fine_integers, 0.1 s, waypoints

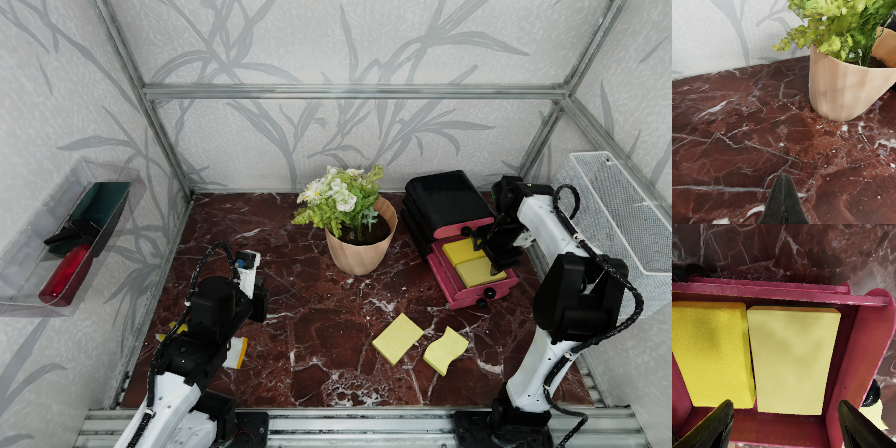R 364 -333 139, 3 2 -100, -95 -30 -4, 74. L 264 224 208, 86 -27 -43, -30 -95 1, 0. Camera -131 57 882, 64 0 -77, 0 -100 0
36434,-33318,13944,-25039,18420,-232,7436,26360,22401,20773,24973,-3806,15676,0

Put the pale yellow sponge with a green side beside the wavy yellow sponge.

36270,-33778,12421,-25114,18399,-245,7535,26369,22396,20784,24957,-3809,15741,0
